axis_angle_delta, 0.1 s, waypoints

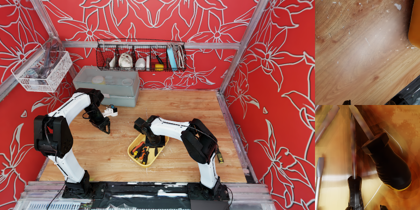R 230 -53 49, 11 -16 -98, -1 -99 16, 25. L 272 234 135, -21 -27 -94, -55 -76 34, 35. Camera -158 -47 850, 66 0 -75, 1 -100 1

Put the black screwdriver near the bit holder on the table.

right position: 0.4 0.7 -1.1; rotation: 0.88 -0.43 0.22 1.7; gripper: 2.5
left position: 0.0 0.0 0.0; rotation: 0.30 -0.19 0.93 0.4; gripper: 3.5
